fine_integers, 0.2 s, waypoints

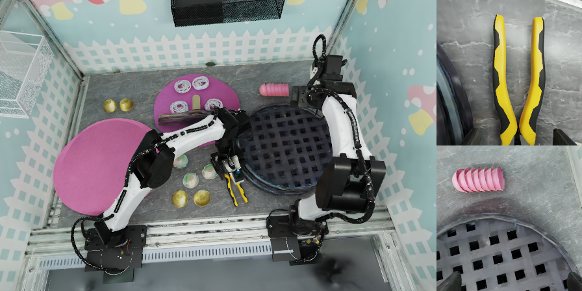R 376 -371 199, 55 -9 -83, -16 -99 0, 93. L 193 -94 35, -42 -12 -90, -30 95 1, 63. Camera -139 -50 899, 46 -1 -89, -6 -100 -2
37647,-37074,19945,29511,-2441,8964,9280,19299,-9444,3521,4126,-26620,843,6329

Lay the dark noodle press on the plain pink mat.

37638,-37071,19938,29501,-2424,8966,9280,25640,-7190,7353,7665,-25218,2545,6506
